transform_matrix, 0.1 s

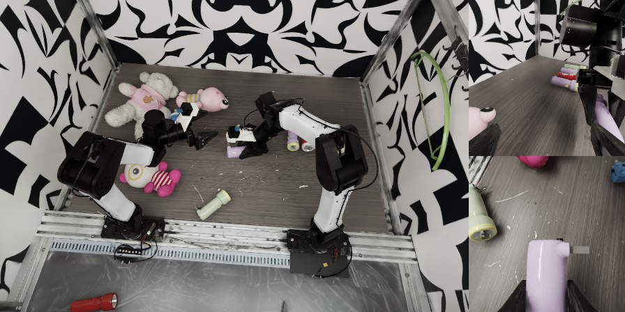R 273 -34 97, -21 60 -77, 96 27 -5, 36. L 335 81 165, 46 -88 -9, -88 -47 4, 86. Camera -186 -24 918, 47 1 -88, 7 -100 2
right matrix: -0.177 0.962 -0.209 0.273 0.753 0.269 0.600 -0.034 0.633 -0.051 -0.772 0.097; gripper: 0.036
left matrix: 0.077 -0.884 0.460 0.335 -0.064 -0.465 -0.883 0.081 0.995 0.039 -0.092 0.165; gripper: 0.086

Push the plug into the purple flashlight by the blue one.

right matrix: -0.116 0.981 -0.157 0.303 0.650 0.195 0.734 -0.080 0.751 -0.017 -0.661 0.126; gripper: 0.018
left matrix: 0.138 -0.962 0.235 0.309 -0.107 -0.250 -0.962 0.010 0.985 0.107 -0.137 0.144; gripper: 0.087
